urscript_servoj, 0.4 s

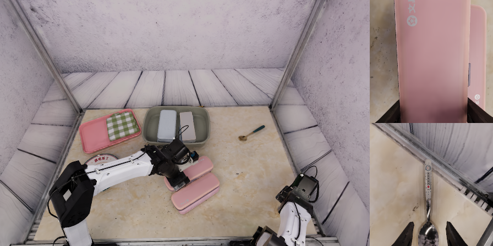R joints -41 53 21 -26 7 9, 162 -474 67, 32 -45 -84, -80 -60 1, 39. L joints -51 106 78 -42 3 8, 259 -29 99, 17 -31 -93, -86 -51 1, 74. Camera -120 -50 890, 65 0 -76, -2 -100 -1
servoj([-0.7077, 0.9268, 0.3694, -0.4600, 0.1145, 0.1630]) # right
rq_move(143) # right
servoj([-0.8855, 1.8477, 1.3554, -0.7314, 0.0600, 0.1318]) # left
rq_move(44) # left

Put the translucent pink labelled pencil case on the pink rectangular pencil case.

servoj([-0.7042, 0.9337, 0.3720, -0.4385, 0.1091, 0.1654]) # right
rq_move(146) # right
rq_move(160) # left
